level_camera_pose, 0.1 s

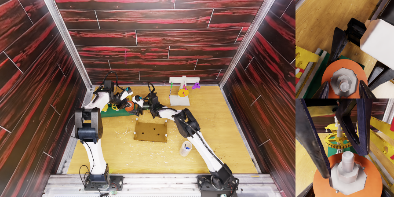R -129 819 587, -98 17 5, 5 -1 100, 82. L -148 769 587, 55 76 34, 51 1 -86, 40. Camera 885, -1 77 63, 100 1 0
R468705397402517505505499600082 L463692397555576534551501414040

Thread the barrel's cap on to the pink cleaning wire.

R467705397402517508508500600082 L463694397555577532551500414039
